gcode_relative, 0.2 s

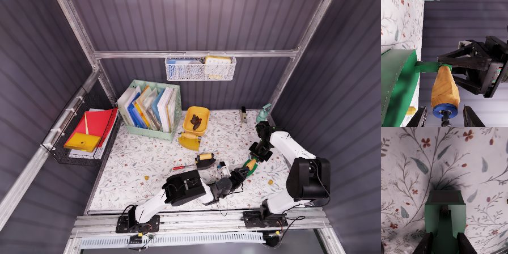R 275 -315 102, 0 0 -100, -72 -70 0, 24. L 210 -244 99, 58 -82 2, 1 3 100, 39. Camera -118 57 883, 63 -2 -78, -4 -100 0

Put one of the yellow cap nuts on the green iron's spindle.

T1 G91 G1 X0.0 Y0.0 Z0.0 A0.0 B0.0 C0.0 S14.7
T2 G91 G1 X-3.1 Y4.7 Z2.7 A-0.2 B-0.1 C0.1 S39.8
